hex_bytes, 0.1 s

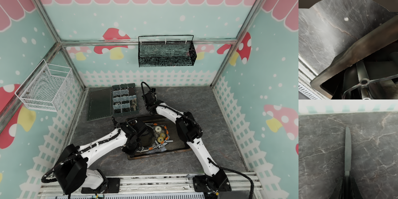R 47 851 647, 10 66 74, 99 -5 -9, 11. L -80 803 252, 5 100 -3, 45 0 89, 8. Camera 886, 1 79 62, 100 -1 0

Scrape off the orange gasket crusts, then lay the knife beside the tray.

84983F74F80380D815FFF800800800800800800FFF
